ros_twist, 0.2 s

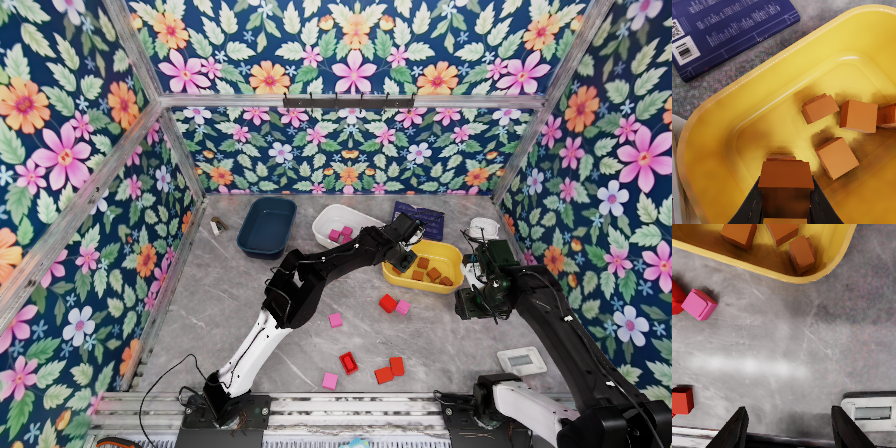R 200 -286 143, 25 2 -97, 10 -100 0, 60. L 397 -157 80, 39 -43 -81, -73 -68 1, 31. Camera -152 50 875, 65 0 -76, 0 -100 0

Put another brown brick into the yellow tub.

right_twist: {linear: {x: 0.000, y: 0.000, z: 0.000}, angular: {x: 0.00, y: 0.00, z: 0.00}}
right_gripper: {position: 0.060}
left_twist: {linear: {x: 0.013, y: -0.023, z: -0.045}, angular: {x: -0.02, y: -0.05, z: -0.07}}
left_gripper: {position: 0.000}
